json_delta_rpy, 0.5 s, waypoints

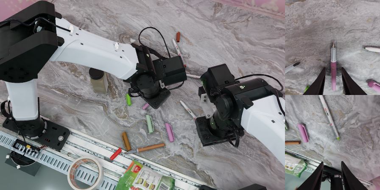R 147 -183 82, -1 0 -100, 55 -83 0, 41. L 233 8 13, 23 -9 -97, -39 -92 -1, 35. Camera -84 -78 703, 40 16 -90, 38 -93 0

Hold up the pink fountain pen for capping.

{"right": {"grip": 0.45}, "left": {"position": {"x": 0.0, "y": 0.2, "z": -5.2}, "rotation": {"roll": 0.1, "pitch": 0.1, "yaw": 0.0}, "grip": 0.38}}
